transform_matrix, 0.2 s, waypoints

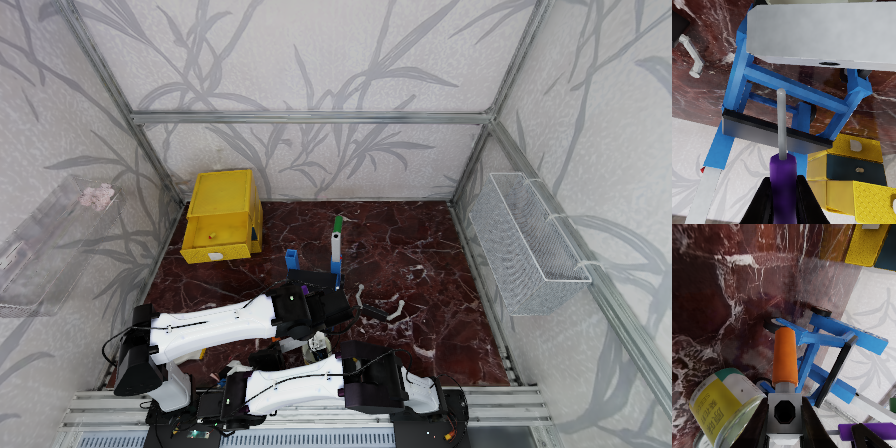R 109 81 124, 79 -6 -61, 61 19 77, 22. L 203 0 191, 60 2 -80, -26 95 -17, 16. Camera -119 -61 903, 63 -1 -77, -1 -100 1
right matrix: -0.068 0.612 0.788 0.109 0.980 0.189 -0.062 0.081 -0.186 0.768 -0.612 0.124; gripper: 0.022
left matrix: -0.755 -0.264 0.600 0.203 -0.315 0.949 0.022 0.000 -0.575 -0.172 -0.800 0.191; gripper: 0.016

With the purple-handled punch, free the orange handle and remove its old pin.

right matrix: -0.080 0.629 0.774 0.106 0.963 0.249 -0.103 0.070 -0.258 0.737 -0.625 0.116; gripper: 0.012
left matrix: -0.762 -0.254 0.596 0.197 -0.267 0.961 0.069 0.011 -0.590 -0.106 -0.800 0.190; gripper: 0.000
